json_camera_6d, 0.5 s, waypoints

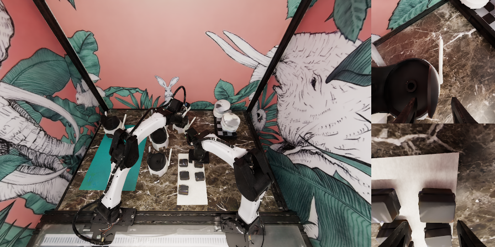R 70 219 775, -1 64 76, 100 4 -2, 65. L -13 -13 888, 37 12 92, 79 48 -38, 46. Camera 795, 1 -64 -77
{"right": {"position": [0.070, 0.219, 0.775], "rotation": [0.048, -0.763, 0.644, 0.999, 0.042, -0.024], "gripper": 0.065}, "left": {"position": [-0.013, -0.013, 0.888], "rotation": [0.486, -0.870, -0.085, 0.792, 0.479, -0.379], "gripper": 0.046}}

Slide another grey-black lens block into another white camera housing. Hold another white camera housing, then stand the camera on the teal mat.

{"right": {"position": [0.074, 0.231, 0.789], "rotation": [0.067, -0.764, 0.642, 0.998, 0.053, -0.041], "gripper": 0.066}, "left": {"position": [-0.003, -0.019, 0.903], "rotation": [0.477, -0.872, -0.108, 0.792, 0.480, -0.377], "gripper": 0.046}}
